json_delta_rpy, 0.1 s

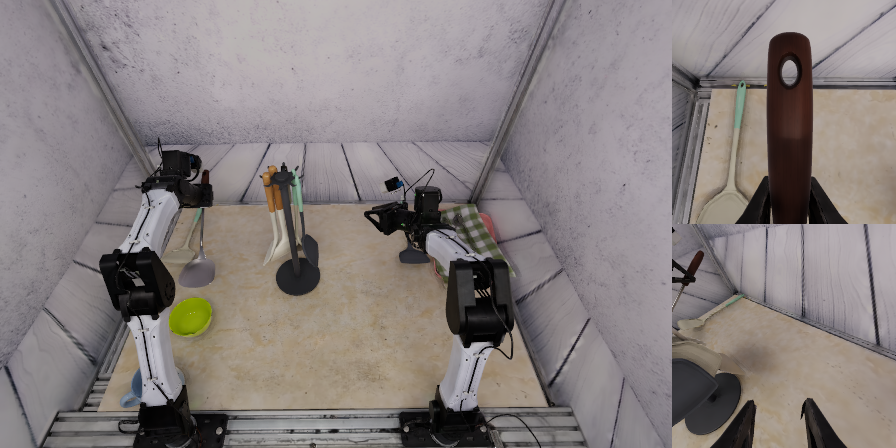R 515 -165 200, 60 73 -33, 69 -68 -25, 30. L 587 348 194, 65 2 -76, 2 -100 -1, 23. Camera -148 -54 891, 67 0 -74, -1 -100 0

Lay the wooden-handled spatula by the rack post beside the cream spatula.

{"right": {"position": {"x": -4.0, "y": 6.8, "z": 4.0}, "rotation": {"roll": 1.2, "pitch": -1.3, "yaw": 1.8}}, "left": {"position": {"x": 6.1, "y": 5.5, "z": -8.3}, "rotation": {"roll": 0.0, "pitch": 0.6, "yaw": 0.2}, "grip": 0.00}}
